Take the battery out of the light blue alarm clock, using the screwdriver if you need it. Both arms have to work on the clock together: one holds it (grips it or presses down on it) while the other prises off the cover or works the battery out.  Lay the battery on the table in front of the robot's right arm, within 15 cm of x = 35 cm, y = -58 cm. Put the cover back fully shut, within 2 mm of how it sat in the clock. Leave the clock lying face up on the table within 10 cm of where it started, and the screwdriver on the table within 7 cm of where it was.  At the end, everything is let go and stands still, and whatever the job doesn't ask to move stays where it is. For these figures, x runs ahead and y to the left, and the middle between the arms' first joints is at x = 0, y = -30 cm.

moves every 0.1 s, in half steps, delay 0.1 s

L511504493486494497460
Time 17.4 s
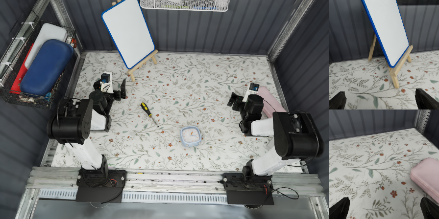C560 R595702389517539591598505480093 L442685401514506599599504486094

L523510486471488492460
L532508479461484489475
L530512479455480488495
L522528480447474488500
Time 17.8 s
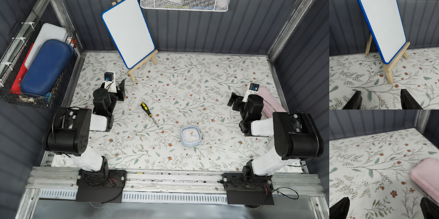C560 R595702389517539591598505480093 L447684399512516598599500488052

L518544476441472489500
L518550470439472489500
L515546467439472489500
L515540463441472489500
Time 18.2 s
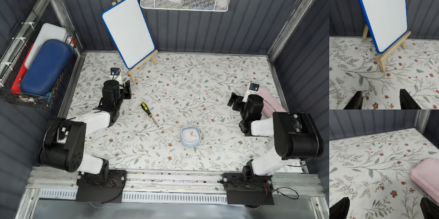C560 R595702389517539591598505480093 L453687398505539592600493498051

L517534460443472489500
L519530458443472489500
L518532456443472491500
L518540456441472491500
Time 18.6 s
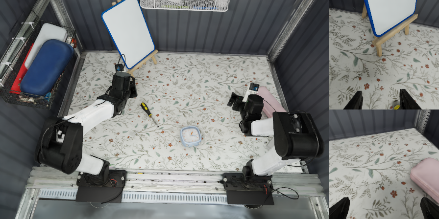C560 R595702389517539591598505480093 L458688395500560580599487510051

L520544452439472493500
L520540450441472493500
L522534448443474493500
L522530446443474493500
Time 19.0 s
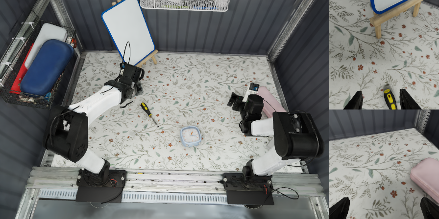C560 R595702389517539591598505480093 L464692392496579562596486524051

L525530446441476491500
L527528445441476491500
L529528443441476491500
L527524441443478491500
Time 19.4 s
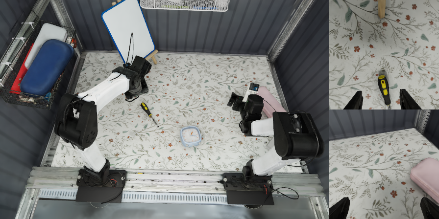C560 R595702389517539591598505480093 L469695388496592538592488539051

L525522444447480492500
L520518446453484494500
L512512453466488497500
L510510457470490497500
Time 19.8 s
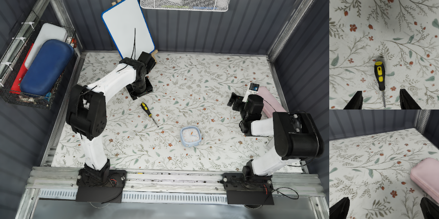C560 R595702389517539591598505480093 L473698385498598521588492547051

L511508461472490498500
L515508469472490498500
L515510469470490499500
L513510465470492499500
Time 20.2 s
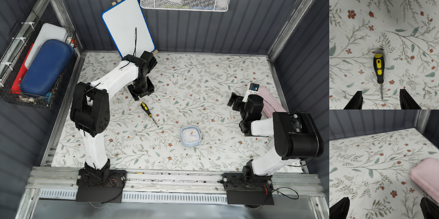C560 R595702389517539591598505480093 L475698383500599512586494551051

L507506467476494500500
L501504470482496502500
L498502474486498501500
L498502480488498503500
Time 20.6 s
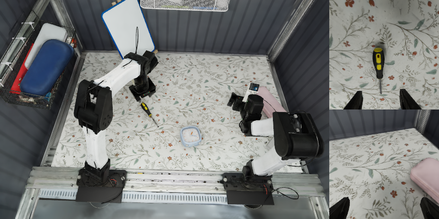C560 R595702389517539591598505480093 L476699381502600505585496553051

L498502482490498503500
L496502482490498503500
L499502484492498503500
L499502490494500503500
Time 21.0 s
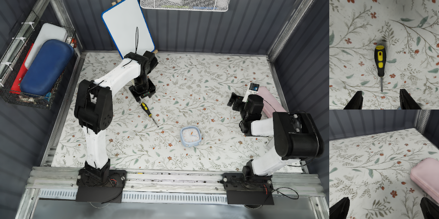C560 R595702389517539591598505480093 L476699379501600502584498554051

L501502494
hold
hold
hold
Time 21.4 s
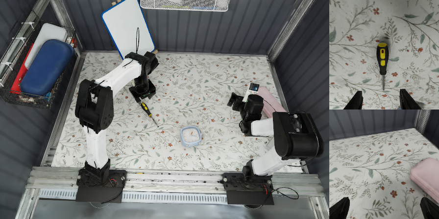C560 R595702389517539591598505480093 L476700378501600500584500554051

hold
L495528508
L491558513
L491562515502498500500
L489572515
L490562523
L490552523
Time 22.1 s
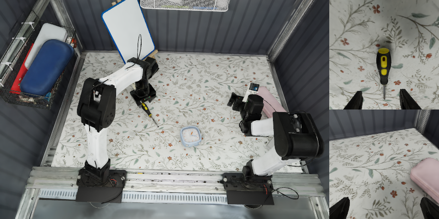C560 R595702389517539591598505480093 L476708379500600498584501555051

L492550519
L493544515
L493538511
L491534509
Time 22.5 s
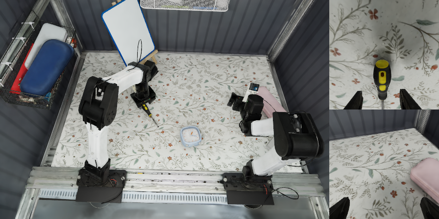C560 R595702389517539591598505480093 L476714380500600500583500555051

L491530507
L490530505
L490530503
L490530503
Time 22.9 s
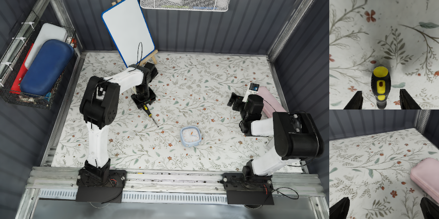C560 R595702389517539591598505480093 L476718381501600500583499555051

L490530503
L490524503
L490520503
L490514501
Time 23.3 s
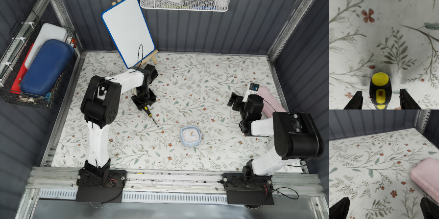C560 R595702389517539591598505480093 L476720381501600501583499555051

L490512501500500500495
L488512499498500500495
L488512499498502500492
L490510499498502500492
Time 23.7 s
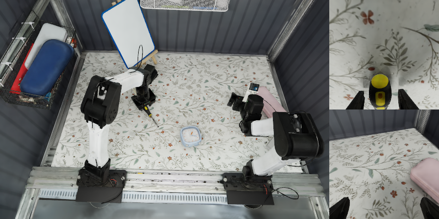C560 R595702389517539591598505480093 L475721382501600501583499556044

L496508498500502500492
L500502500500502500492
L502500500500500500492
L502498502500500500492
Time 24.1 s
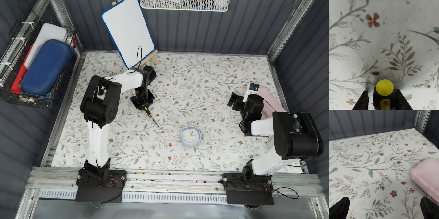C560 R595702389517539591598505480093 L474722381501600500584499555034

L502498502500500500492
L502498502500500500492
L502498502500500500492
L500498502500500500495
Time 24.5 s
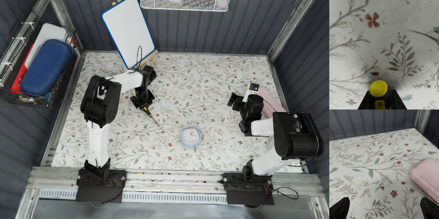C560 R595702389517539591598505480093 L474722381501600500584499555026

L500498502500500500495
L500498502500500500506
hold
hold
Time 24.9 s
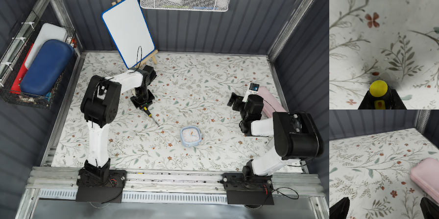C560 R595702389517539591598505480093 L474722381501600500584499555025

hold
L502490500
L502482500
L504480504502516500500
L508482505502532500500
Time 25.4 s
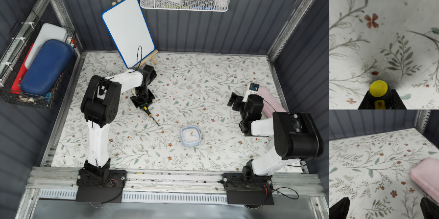C560 R595702389517539591598505480093 L475721382501600500584499554025

L510486505502544500500
L514488503500552500500
L516492501500556502500
L518494498498558502500
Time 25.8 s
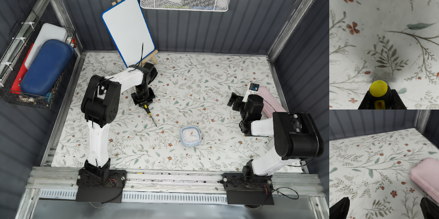C560 R595702389517539591598505480093 L476719383501600501592498538025

L518496496498560502500
L518494496500560502500
L518494494500560500500
L518494494500560500500
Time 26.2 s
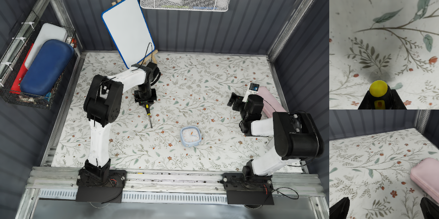C560 R595702389517539591598505480093 L479719383501600500599499511025

L520494496500560500500
L520496496500560500500
L520496494500560500500
L519498492500560500500
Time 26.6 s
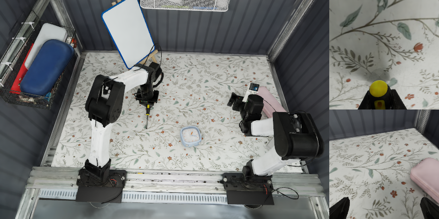C560 R595702389517539591598505480093 L481719383501600500598499480025

L519498490500560500500
L519498490500560500500
L519498490500560500500
L517498491502560500500
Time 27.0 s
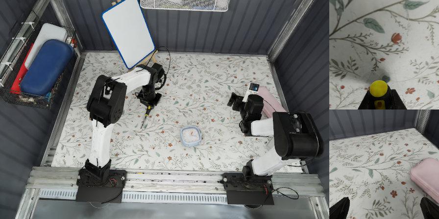C560 R595702389517539591598505480093 L483719381501600499590499456025

L517498491502560500500
L517498489502560500500
L515500489502560500500
L515502487502560498500
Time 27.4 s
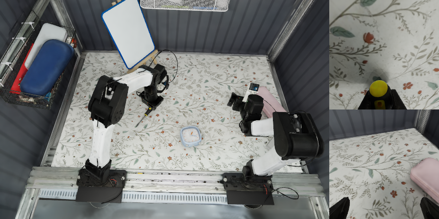C560 R595702389517539591598505480093 L486719380501600499574499433025

L511502485502560500500
L511504483502560500500
L508504481502560500500
L508502481502560498500
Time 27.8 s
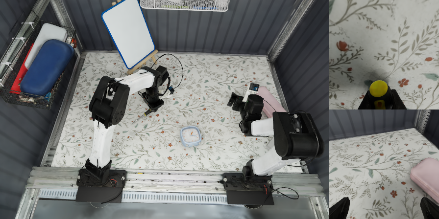C560 R595702389517539591598505480093 L487720378500600498553498415025

L507502487504544498500
L505500494504528498500
L506500497506514497500
L504500500506508497500
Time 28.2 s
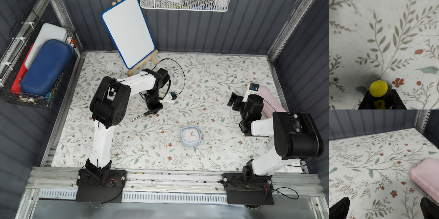C560 R595702389517539591598505480093 L487722376499600497535497406025

L504500498506506497500
L504498498504504500500
L502496496
L502496496
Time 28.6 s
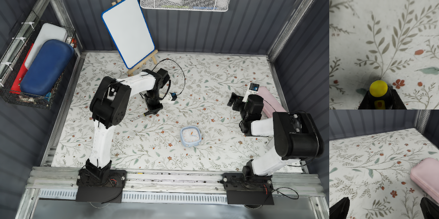C560 R595702389517539591598505480093 L488722376499600497533498406025

L504496498
L504496498
L502496498
L502496496
L502496496
L504498498
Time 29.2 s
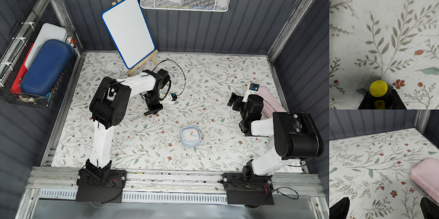C560 R595702389517539591598505480093 L488722376499600499533499405025

L502498498
L502496498
hold
hold
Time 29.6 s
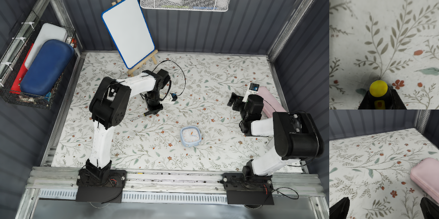C560 R595702389517539591598505480093 L488722376499600499532500405025

hold
L502498500500500498516
L502498500500500498516
L500498500500500498511
L500496502
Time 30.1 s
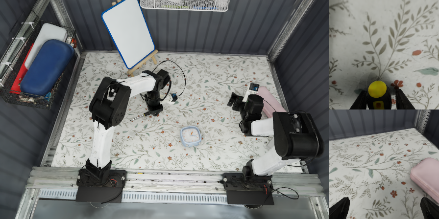C560 R595702389517539591598505480093 L488722375499600499532499405040

L500496502
hold
L498500502500500500516
L498500502500500500516
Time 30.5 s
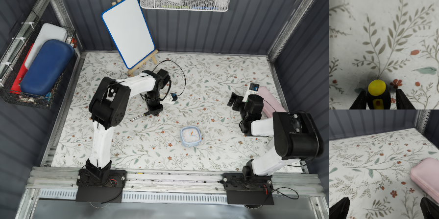C560 R595702389517539591598505480093 L488722375500600499532499405044

L498500502500498500508
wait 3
L500482502
L500462502
R476494482492496499500 L500450500
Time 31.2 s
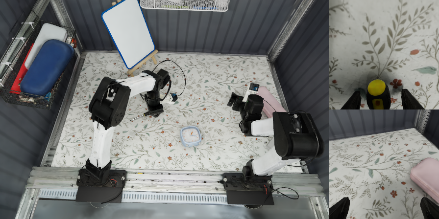C560 R595702389517539591598505480093 L488721375500600499532499405056

R453490464482494498500 L502442504502496498500
R437484449476492496500 L500448500
R433486439471492494500 L496456496499488494538
R440500435463496493500 L495460492499482490538
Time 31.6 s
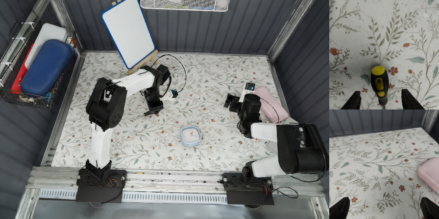C560 R586697384511544589599502487093 L488713375501600500532499405073

R444506434461498493500 L495462490499478488520
R446502434461498493500 L491464489499472484500
R450500432461500491500 L489472485497470484500
R452498432461500491500 L489476483494468482500
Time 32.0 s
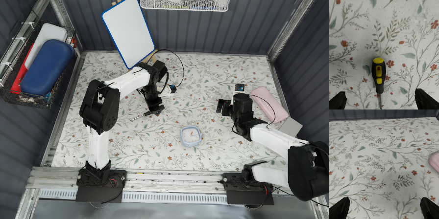C560 R575696376506555583600499493093 L488707375508600502540498409093

R452494430463500489500 L493476487496466480500
R454492428463502489500 L495476488496466480500
R456490429465502489500 L497474490498466480500
R458488429467502489500 L499474494500466478500
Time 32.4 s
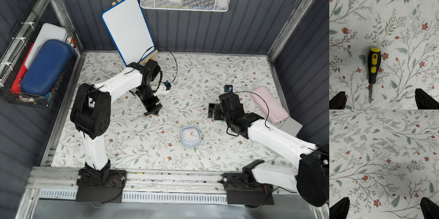C560 R563694367503568573600495501093 L485703371516599501553492416093

R458492429465502489500 L499474494500466478500
R460496429465502487500 L500474496500466478500
R460494429465502487500 L500472498500466478500
R460490429467502485500 L500474498500464476500
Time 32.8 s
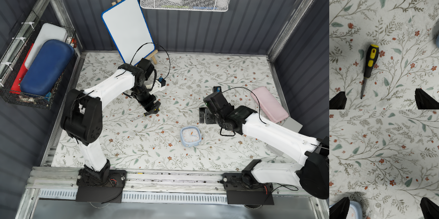C560 R551691358501579561600494507093 L484698369525597505565487425093

R460488431469500485500 L500474498498466478500
R460488431469500487500 L500472498500464476500
R460490429467500487500 L500470500500464476500
R462492433467498489500 L498474500500466478500
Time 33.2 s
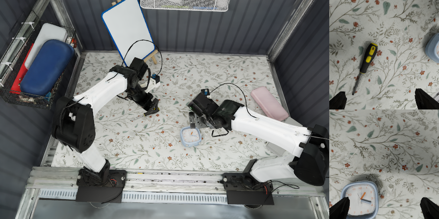C560 R541689350502587550599491512093 L483693368534594509574480436093

R458498433467498487500 L498468500500462474500
R462504435469498489500 L500468500500462474500
R476506448475498488500 L500474502500468478500
R486516457477498490500 L502470504500466478500
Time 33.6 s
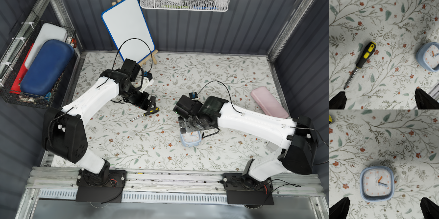C560 R531688342503592538598490517093 L481688366541590516581471449093

R491520465481500490500 L501474506500466478500
R487520471483498491500 L498476504500468478500
R492520477487498493500 L499476508500472480500
R499518486492500495500 L501480510500476482500
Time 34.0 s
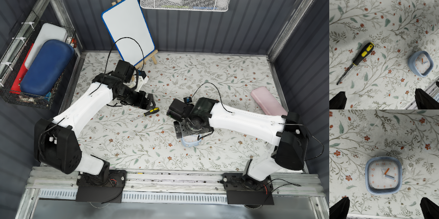C560 R528692338505595530597489520093 L480683364547585522585464461093

R501516490494500497500 L503486510501480486500
R501520492496500496500 L503490510501482488500
R505524492496500494500 L503488510501482488500
R507528491493500493500 L501488512503484488500
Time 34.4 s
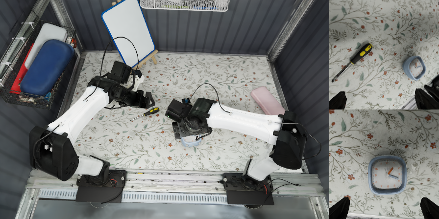C560 R526693338503596529598491520093 L480681363550583526586458469093

R507528491493500493500 L501488512503484490500
R509520493495500492500 L501492514503488492500
R511514493495500492500 L503496516503492494500
R511510493497500492500 L503500516502496496500
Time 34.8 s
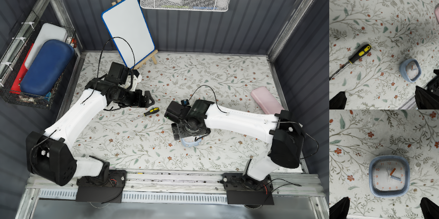C560 R526696338504596528597491520093 L480679363551581529586455474093

R513510493497500492500 L503500514
R513510493495500492500 L503500514
R513510491495500492500 L503500514
R513508491495500492500 L503502510
